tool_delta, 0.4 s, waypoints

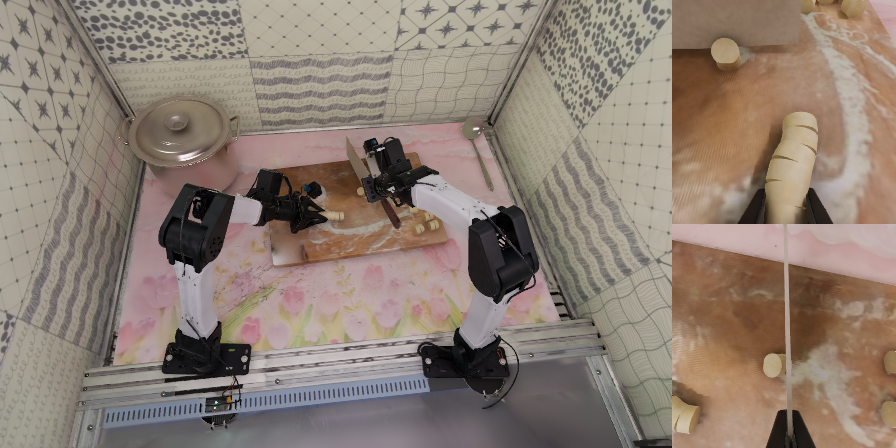R 118 824 612, -21 79 58, 92 -3 38, 3. L -21 910 565, 86 48 17, 21 -4 -98, 23. Camera 944, 2 86 51, 100 -2 0

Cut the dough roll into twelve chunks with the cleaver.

R493492506502501501497 L500500500500500500499
